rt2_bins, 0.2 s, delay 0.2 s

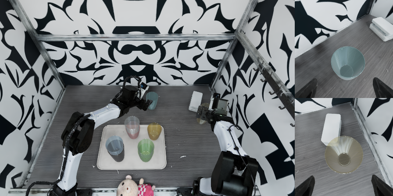R 382 -408 172, 67 -18 -72, -26 -97 0, 89. L 514 -55 144, 64 -59 -50, -68 -73 0, 89. Camera -110 -50 919, 63 -2 -78, -1 -100 1

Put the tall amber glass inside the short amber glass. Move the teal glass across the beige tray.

0 128 128 128 128 128 128 0 128 128 128 128 128 128 0
